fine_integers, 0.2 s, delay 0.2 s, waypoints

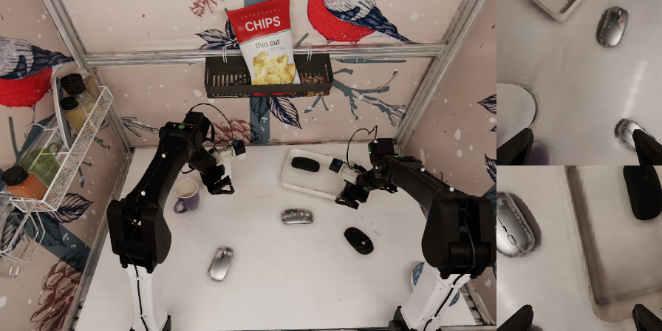R 424 -244 107, 34 38 -86, 85 -51 11, 82. L 408 134 202, 10 -47 -88, -94 -34 7, 86. Camera -107 62 871, 65 0 -76, -2 -100 -2
42439,-24435,10741,-24813,-14617,-7513,8216,40813,13363,20154,22634,-15619,5185,8577

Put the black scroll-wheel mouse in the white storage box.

34889,-27329,11088,-27356,-11283,-6288,8470,41169,20950,18506,24052,-13793,5059,8660
